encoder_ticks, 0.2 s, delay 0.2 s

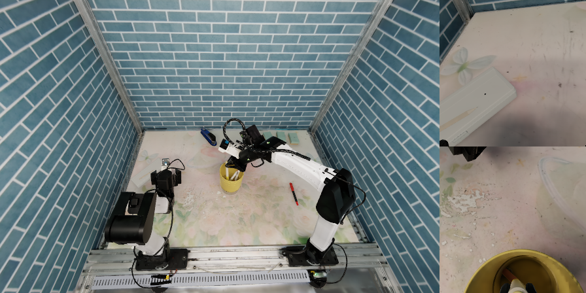R joints 36 106 93 -44 -25 -25, 335 30 199, 15 64 -75, 94 -33 -9, 11. L joints -3 89 20 45 -17 3, 373 336 88, 88 25 -39, 20 -96 -18, 93. Camera -121 89 876, 64 -3 -77, -2 -100 1
2454,3250,3107,1551,1761,1764,11,2018,3062,2271,2563,1855,2088,93

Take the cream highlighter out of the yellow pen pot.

2322,3285,3286,1340,1538,2038,0,1946,2922,2339,2263,1925,2153,93
